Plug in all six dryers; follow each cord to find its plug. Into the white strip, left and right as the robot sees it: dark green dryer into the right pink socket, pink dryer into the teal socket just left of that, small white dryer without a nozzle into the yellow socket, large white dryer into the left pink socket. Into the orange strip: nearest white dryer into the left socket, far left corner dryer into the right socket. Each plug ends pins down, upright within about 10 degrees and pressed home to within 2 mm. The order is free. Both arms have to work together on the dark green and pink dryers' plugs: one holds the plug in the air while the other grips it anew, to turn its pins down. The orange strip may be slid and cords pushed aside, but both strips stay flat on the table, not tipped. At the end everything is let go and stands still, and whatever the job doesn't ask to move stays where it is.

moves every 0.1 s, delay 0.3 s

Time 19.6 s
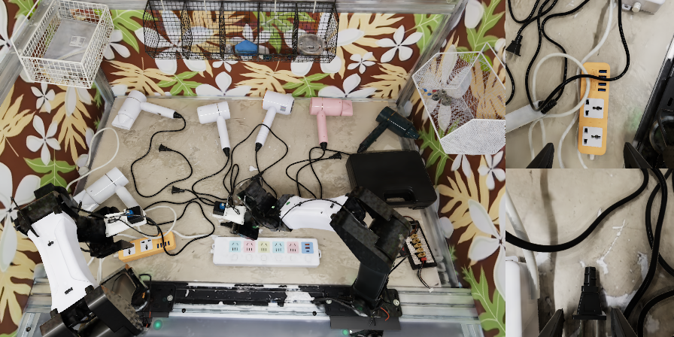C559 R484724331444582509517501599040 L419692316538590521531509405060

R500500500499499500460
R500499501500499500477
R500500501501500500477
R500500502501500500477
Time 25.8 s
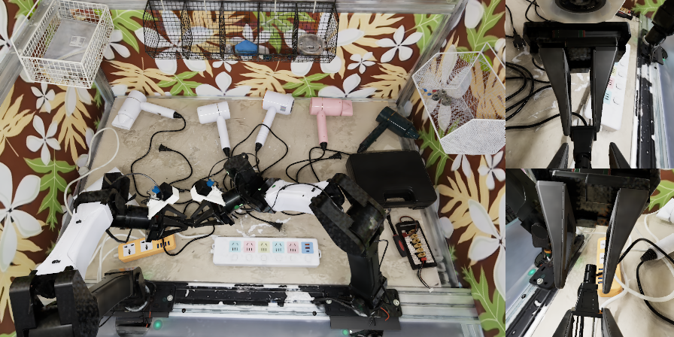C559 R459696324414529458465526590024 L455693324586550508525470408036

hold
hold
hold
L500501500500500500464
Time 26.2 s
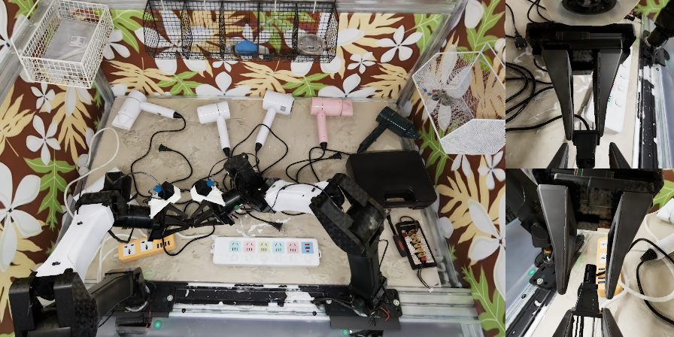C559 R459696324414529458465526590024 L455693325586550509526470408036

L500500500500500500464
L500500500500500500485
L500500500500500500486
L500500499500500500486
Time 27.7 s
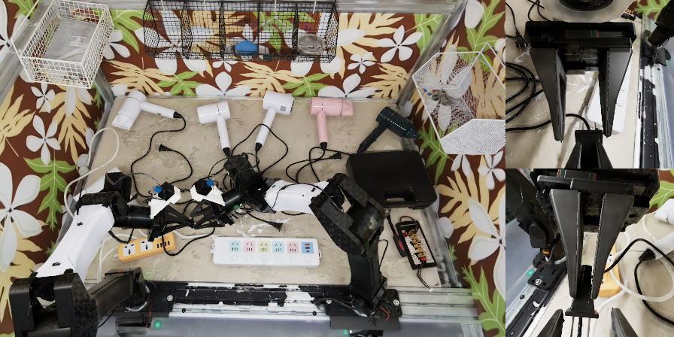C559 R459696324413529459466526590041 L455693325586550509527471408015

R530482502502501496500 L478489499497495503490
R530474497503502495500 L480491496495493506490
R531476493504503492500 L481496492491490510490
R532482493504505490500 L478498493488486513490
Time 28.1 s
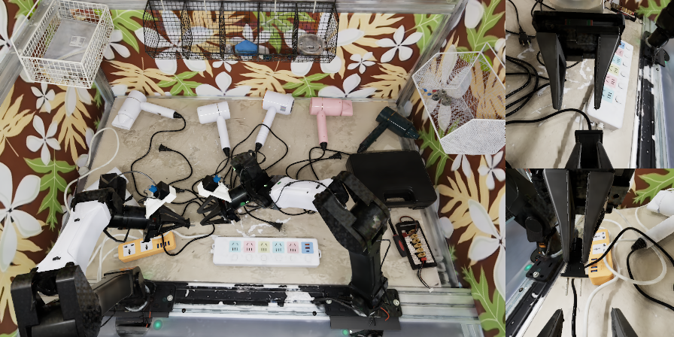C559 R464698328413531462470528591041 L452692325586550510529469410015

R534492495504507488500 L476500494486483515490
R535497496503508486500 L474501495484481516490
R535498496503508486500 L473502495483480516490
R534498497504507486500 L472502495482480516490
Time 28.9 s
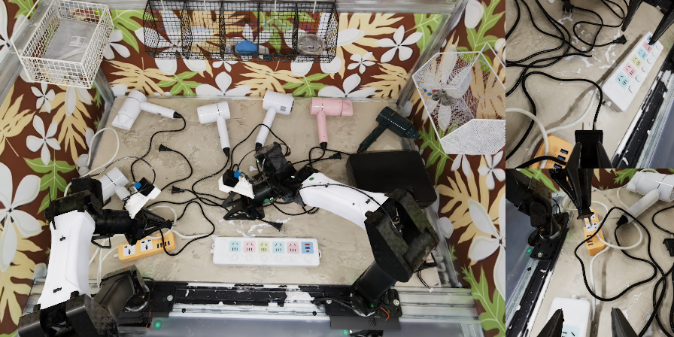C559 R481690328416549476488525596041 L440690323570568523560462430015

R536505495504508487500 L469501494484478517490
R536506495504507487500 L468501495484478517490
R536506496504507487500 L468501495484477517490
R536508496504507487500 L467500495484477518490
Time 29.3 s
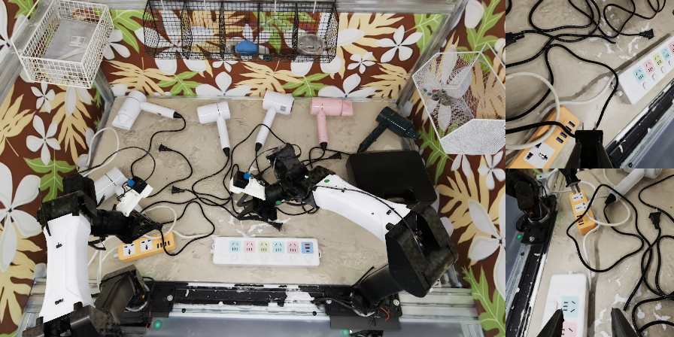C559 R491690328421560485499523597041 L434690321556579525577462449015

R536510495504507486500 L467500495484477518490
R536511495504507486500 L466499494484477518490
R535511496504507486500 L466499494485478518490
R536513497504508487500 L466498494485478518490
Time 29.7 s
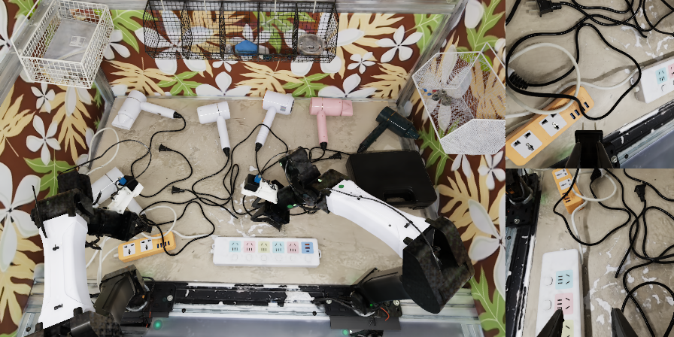C559 R500693328428569495511519598041 L427690320540589523590467471015

R536514496504507487500 L466499494485478518490
R536515496504507487500 L466498494485478519490
R535517497504507487500 L466503494485478519490
R535518497504507487500 L467508495486479519490
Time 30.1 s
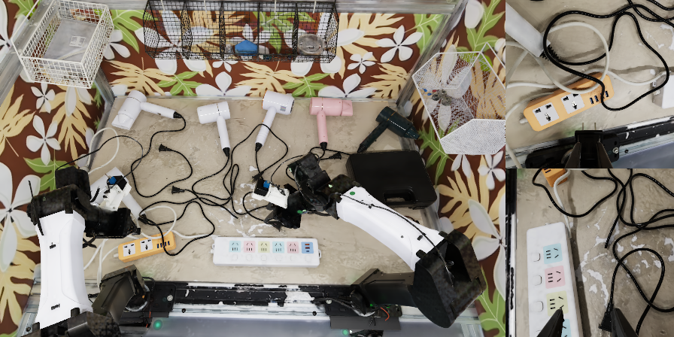C559 R510697328437578503522514597041 L420690318524595517597476494015

R529518497504506489500 L472518496489484516490
R522516497503504491500 L478524498493489513490
R515512498503502494500 L482527499495493510490
R511508500503501496500 L484523502498495509490
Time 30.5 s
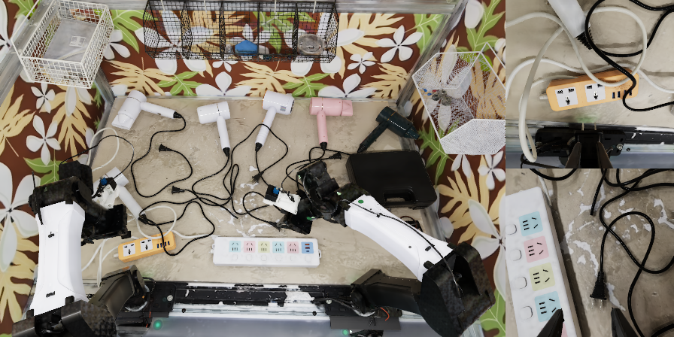C559 R520703328448585510531508595041 L414692317511599506598488516015

R508504501504500498500 L485518505500497509490
R505504501504500499500 L486515505500498508490
R503504500503499500500 L487512505500498508490
R501504500503499500500 L487511504500499507490
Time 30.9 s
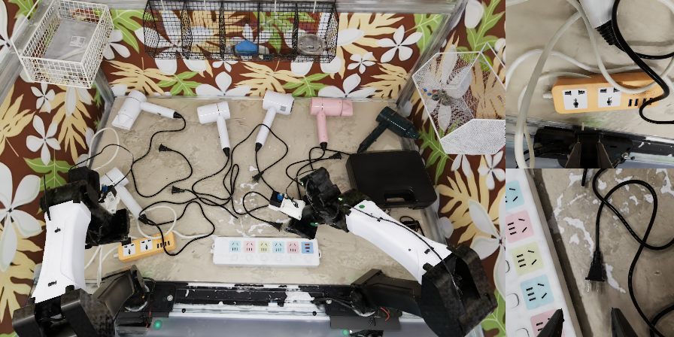C559 R525709327454588512535505593041 L412700315507600500597493523015

R501503501503499500500 L488510503500499507490
R500504500 L488510502499500507490
R500505500 L489510502499500507490
R500504499 L489508502499500507490
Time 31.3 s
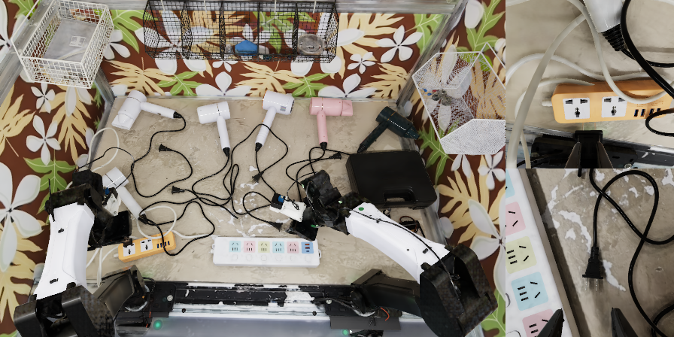C559 R526711327455588513536504593041 L411704316506600501597494525015

L489505502499500506490
L489503502499500506490
L489502501499499506490
R501499498 L489502501499500506490
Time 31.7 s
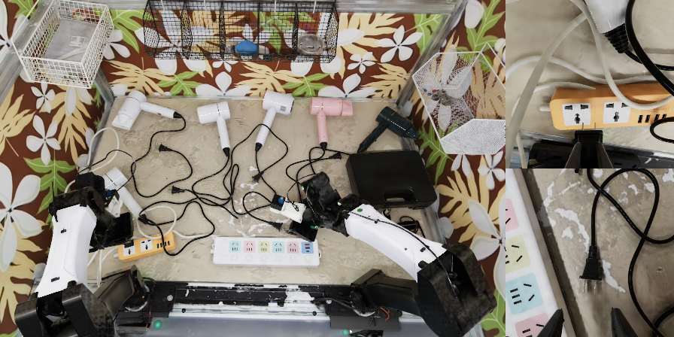C559 R526713327455588515536503593041 L411706316506600501597494524015

R501499498 L490502500499500506490
R501499498 L491502500499500505490
R501499498 L493501500499500504490
R501499499 L496500500
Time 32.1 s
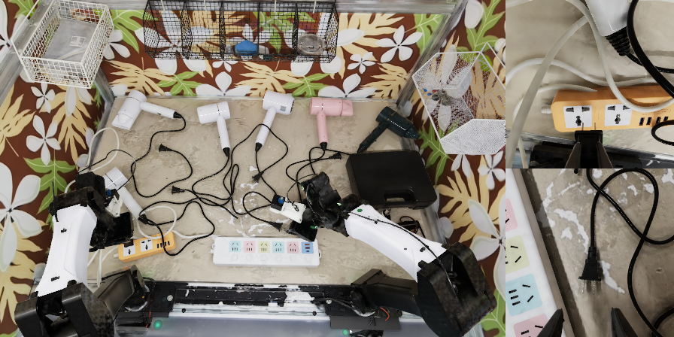C559 R526713327455588515536503593041 L410706316504600501597496524015

hold
hold
hold
hold
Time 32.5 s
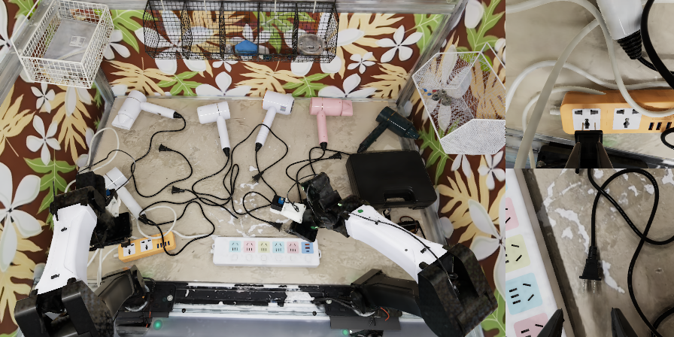C559 R526713327455588515535502594041 L408707316500600501597500524015

hold
R498504500499501500494 L499504502
R496508502499501500494 L498508503
R494512503499502500500 L498509502
R492514505500503501500 L499509502
R490514506500504501500 L499506502
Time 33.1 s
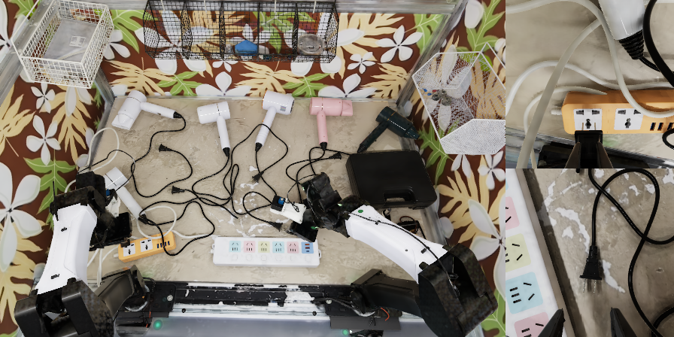C559 R526713327455588515535502594038 L408707316500600500597500524015

R489513508501504502500 L500505502
R490508508501503502500 L500503501
R491507508502502502500 L500502500
R491506507502502502500
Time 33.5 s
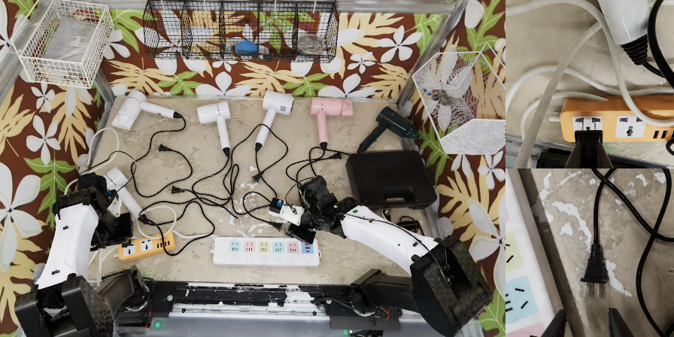C559 R525718327457589514536503593037 L408709317500600501597500524015

R491508506
R491509505
R491509505
R491509505
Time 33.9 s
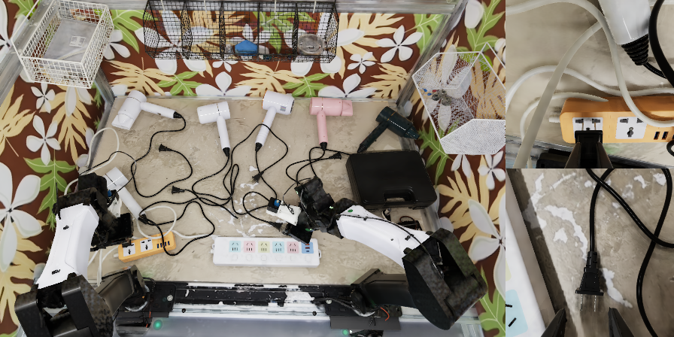C559 R523720328456589515538503593037 L408710317500600500597500524015

R493507505
R494504504
R495502503
R496502502
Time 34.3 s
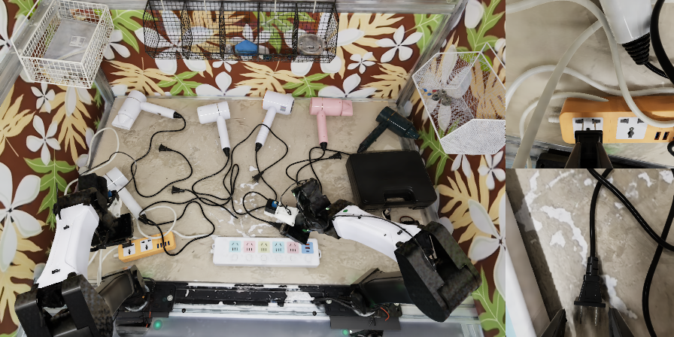C559 R522722329456589516538502593037 L408710317500600500597500524015

R496502502
R496502502
R497502501
R498501501
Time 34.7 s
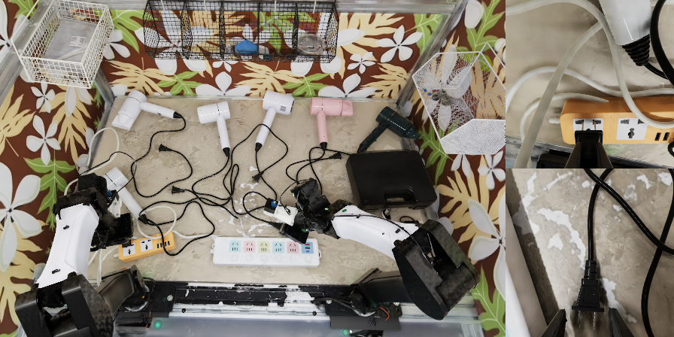C559 R522723329456588516538502592037 L408710317500600501597500524015

hold
hold
hold
hold
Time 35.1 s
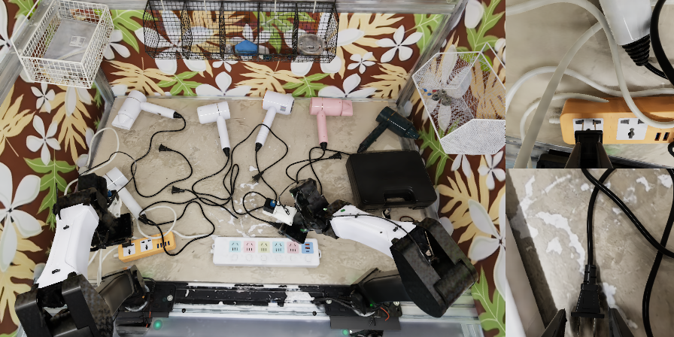C559 R521723330455588517539502592037 L408710317500600501597500524015

L500500500501500501490
L499500500
L499500500
L500500501
L500500500
L500501500
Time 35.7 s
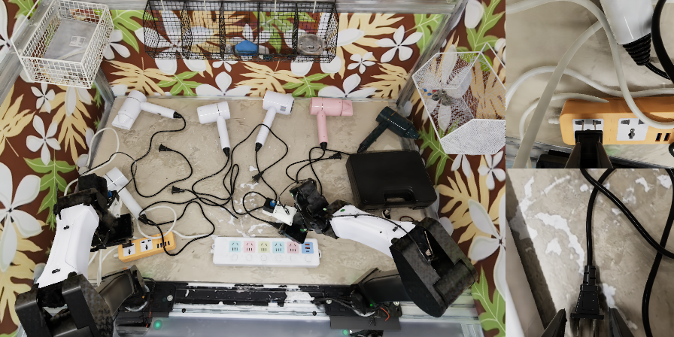C559 R521723330455588517539502592037 L408710317500600500597500524015

L500502500
L500502501
L500502500
L499502501
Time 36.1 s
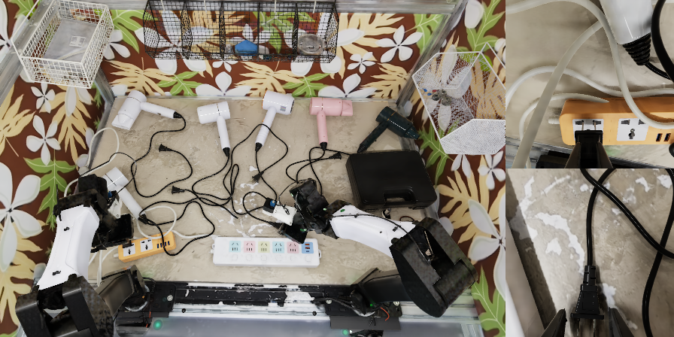C559 R521723330455588517539502592037 L408710317500600501597500524015

L500502500
hold
hold
hold
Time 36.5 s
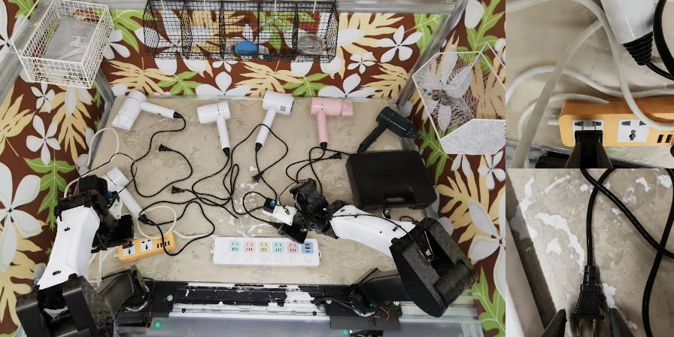C559 R521723330455588517539502592037 L408711317500600501597500524015

L499501500
L499501501501500500490
L499502501
L499502501
L499505501
L500508501
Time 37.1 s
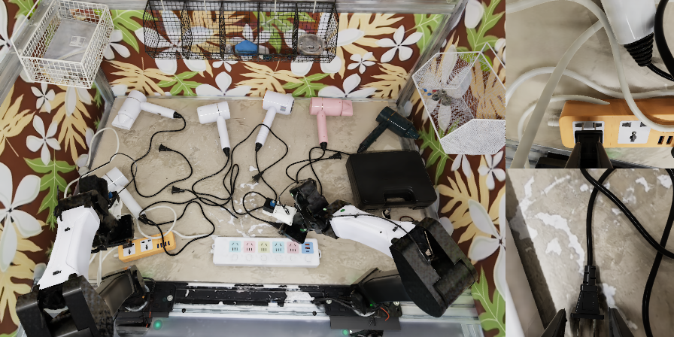C559 R521723330455588517539502592037 L408711317499600501597500524015

L500511501
L500512502
L500510502
L500513502
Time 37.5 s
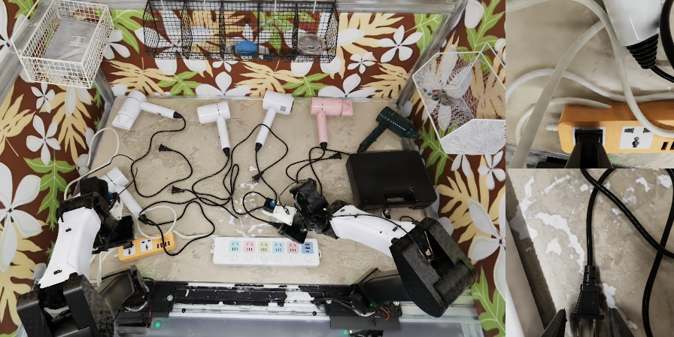C559 R521723330455588517539502592037 L408713317499600502597500524015

L500516502
L500515502
L500513502
L500516502
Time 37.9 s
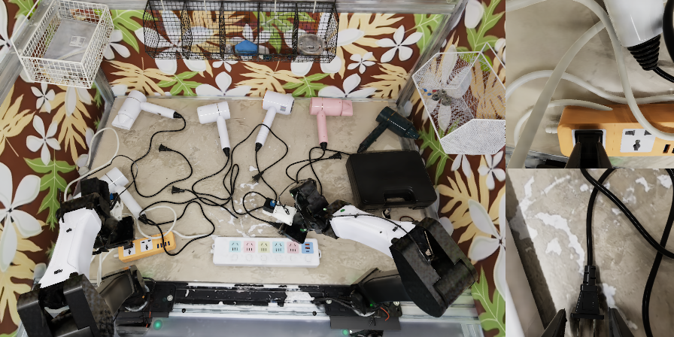C559 R521723330455588517539502592037 L408714317499600502597500524015

L500516502
L500516502
L499511503
L499506503
L500504502
L500500501
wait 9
R500500500500500500464 L500501501499500500522
R500500500500500500464 L500501501499500500522
R500500500500500500477 L500501500499500500517
R500500500500500500477
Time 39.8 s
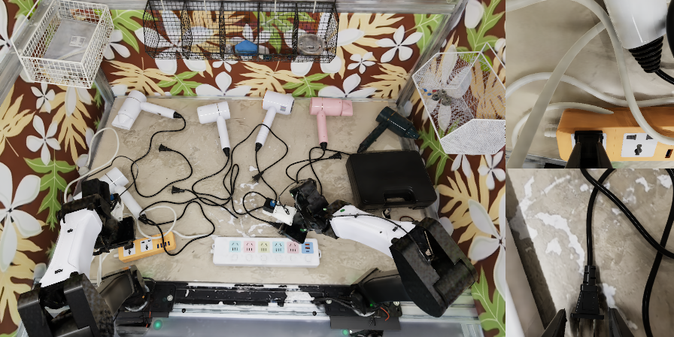C559 R521723330455588517539502592031 L408715317499600503597500524016

R500500500500500500477
hold
L500490500
L500480500
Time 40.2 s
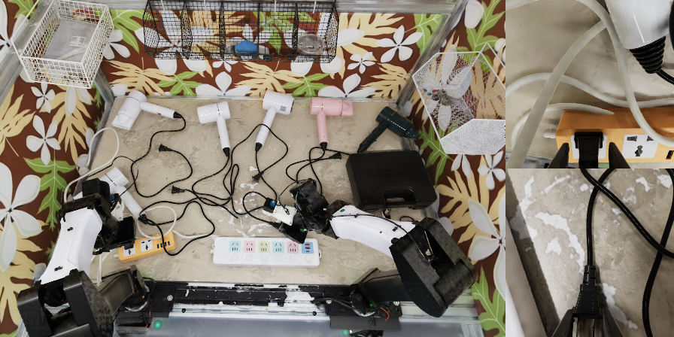C559 R521723330455588517539502592024 L408715317499600502597500524035

R500490500 L499460502
R500480500 L499444502
R499465500500499500490 L506448499504503499500
R495452503501498502490 L514461492504506497500
R494456504501498503490 L517478487502506495500
R488462499499493505490 L523486490505510494500
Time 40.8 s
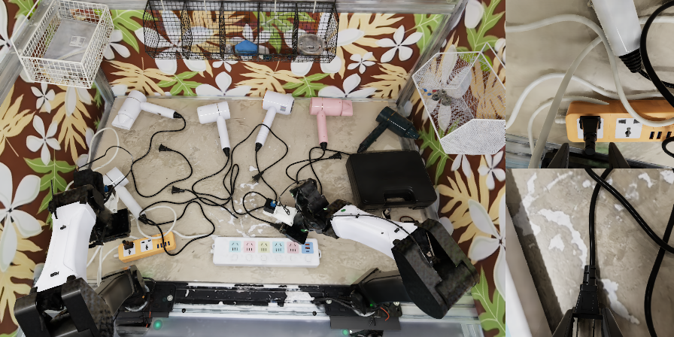C559 R521722329457589515539503592024 L407704320498600506597501524035

R482468493496488507490 L527488495510514493500
R474467492495483511490 L533489497515517492500
R468467493495480514490 L535492497516518491500
R466470491495479515490 L536495496515519491500
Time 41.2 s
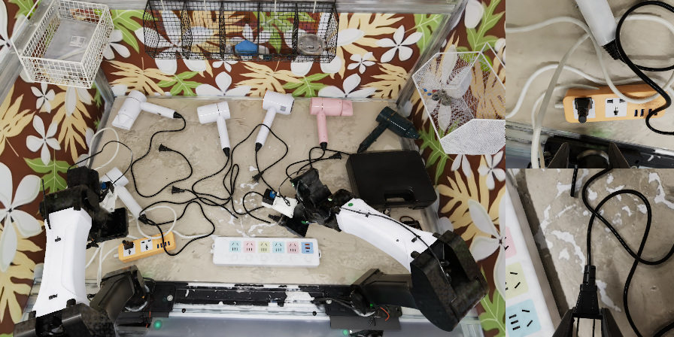C559 R519710330454588515537503593024 L410697318500599511598498518035

R466472490495478516490 L536495498515519490500
R465473490495478517490 L536495499516519490500
R464473490495477518490 L535493501517518491500
R464474490495477518490 L535492502518518491500
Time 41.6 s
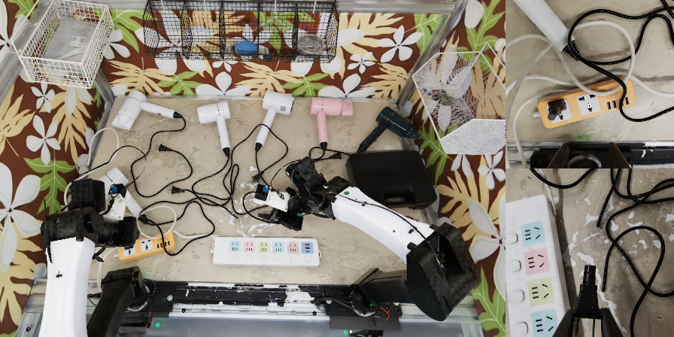C559 R512703329444583502521511597024 L420694316510596527600490499035

R464475490495477518490 L535490504518518491500
R465477490495478518490 L534490505518516490500
R466479489495478519490 L534489505519515490500
R467482489495478519490 L534488506519515489500
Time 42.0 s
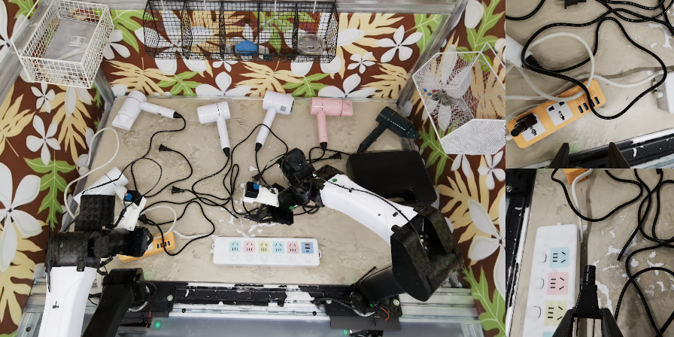C559 R502699328435575486500518598024 L430693314523590538596485477035

R467483489495478519490 L533487506520514489500
R467485489495478519490 L531486508520512490500
R467486489494478519490 L531485509521512490500
R469489488494478519490 L530483511521510489500
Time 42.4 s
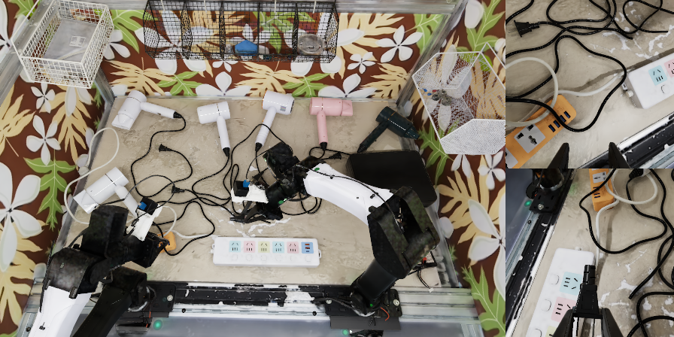C559 R492697327430565469478522595024 L441693312540580544587482454035

R470491488493478519490 L530482512521509489500
R474493488493480518490 L528483515519507489500
R478494489493483516490 L525484516516504490500
R483493489494486514490 L520486518514501491500
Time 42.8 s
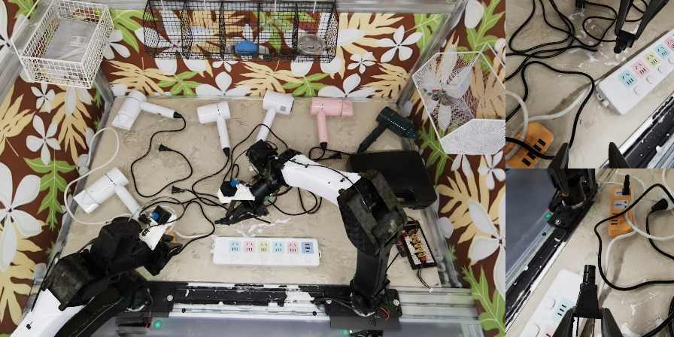C559 R482698326430553452456520587024 L451692311555570546574485435035

R489491491494490511490 L516484515511500492500
R493490493495493509490 L514486513509500493500
R496491494495495507490 L512488513507499494500
R496492495495496506490 L512493512505499495500
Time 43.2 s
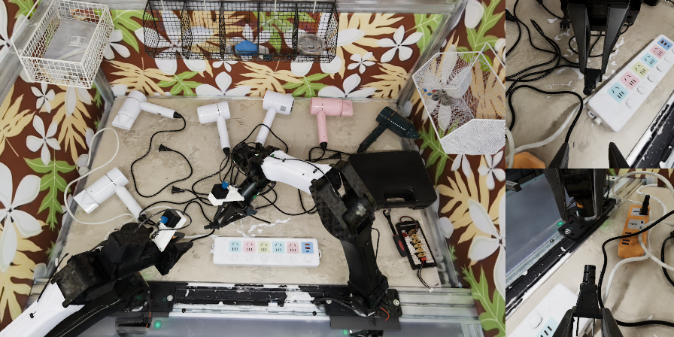C559 R475701324433544439440517578024 L457693313562562548568488428035

R495494496495497505490 L512495511504499496500
R494494496494497505490 L512494511504500496500
R494494497495497505490 L511494511505500496500
R495493497495498504490 L509492509505499495500
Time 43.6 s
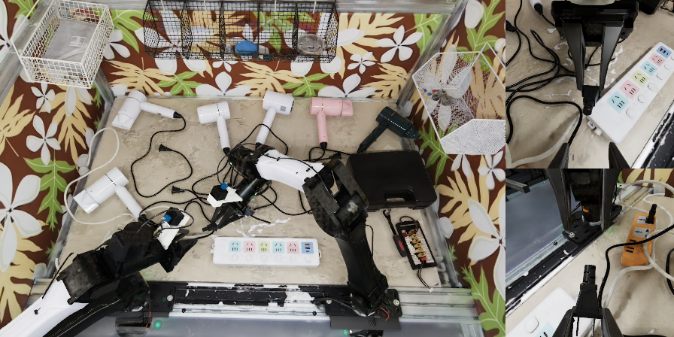C559 R474701324435540436435514575024 L459692315563559550568489427035

R497492497495499504490 L508491507504500495500
R498491497495499503490 L506489506504499496500
R498491498495499503490 L505489506504500496500
R498491498495500502490 L505490505504500496500
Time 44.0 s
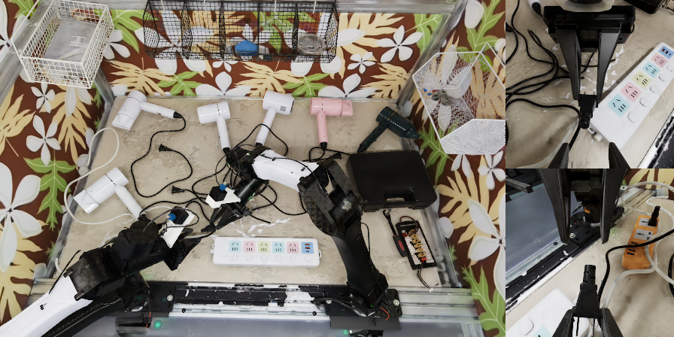C559 R472702323436539434433513573024 L461694316563559550568489427035

R498492498495500502490 L505490505504500496500
R499493498496500502490 L505492503503500497500
R499495499497500501490 L503495502
R500497499 L501497502
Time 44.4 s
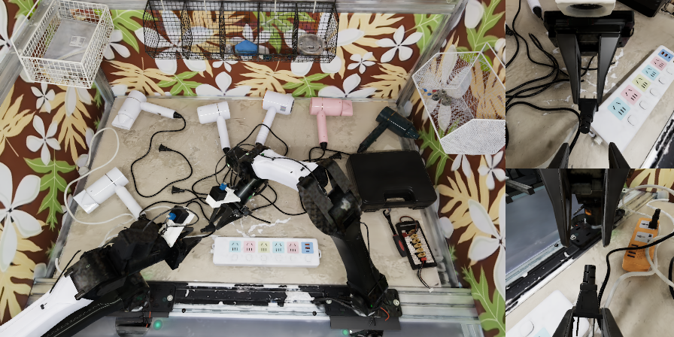C559 R472701323436537433432513573024 L462693317564557551568489427035

hold
hold
hold
hold
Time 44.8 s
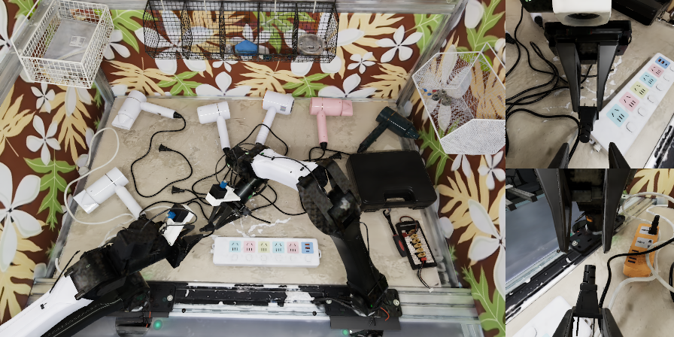C559 R472700323435534432432515572024 L463691317565555552567489427035

L504505504497503498500
L507509507496505497500
L510512508495508496500
L512508501496510496500
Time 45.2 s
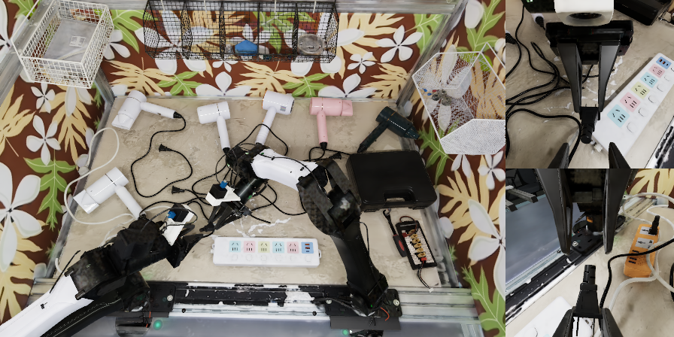C559 R472699323435534432432515572024 L463691318565555553568490427035

L514502498499510495500
L515499498501508496500
L513502500501506497500
L511504501501505498500
